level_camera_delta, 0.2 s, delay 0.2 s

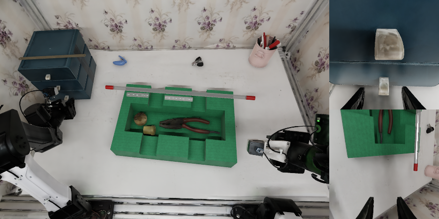R 277 545 172, -19 84 51, 14 -49 86, 32. L -460 714 431, -4 39 92, 100 -1 5, 50. Camera 748, -4 88 47, 100 4 0

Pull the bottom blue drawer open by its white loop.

R500500500500500500501 L498498503500501500495
